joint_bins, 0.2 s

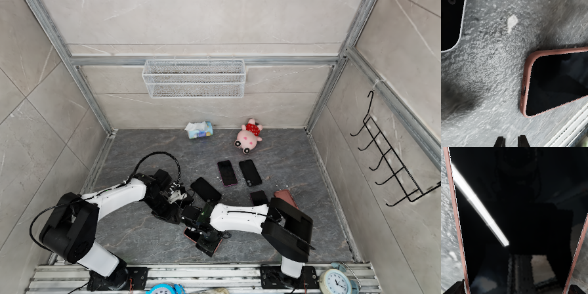R joints 67 102 63 -53 0 7, 119 -31 27, -2 -2 -100, 86 -51 -1, 72. L joints -27 92 53 -52 30 2, 190 118 50, -25 -44 -86, -40 -77 50, 11. Camera -117 -57 888, 64 -1 -77, -1 -100 0

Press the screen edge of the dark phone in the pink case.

128 131 127 130 129 128 201 128 128 128 128 128 128 31
